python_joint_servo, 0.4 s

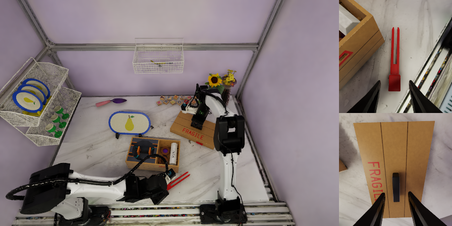R joints 5 128 112 -68 -7 -57, 451 -235 89, 7 13 -99, 89 -46 0, 46. L joints -78 91 45 -13 -11 -18, 102 -42 53, 29 -45 -84, -84 -55 1, 53. Camera -125 -61 881, 63 -2 -77, -2 -100 0
right.servo_j([0.083, 2.229, 1.948, -1.192, -0.120, -1.000])
right.gripper.move(0.046)
left.servo_j([-1.366, 1.591, 0.779, -0.234, -0.196, -0.322])
left.gripper.move(0.053)

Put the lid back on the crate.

left.servo_j([-1.369, 1.598, 0.759, -0.220, -0.188, -0.300])
left.gripper.move(0.055)
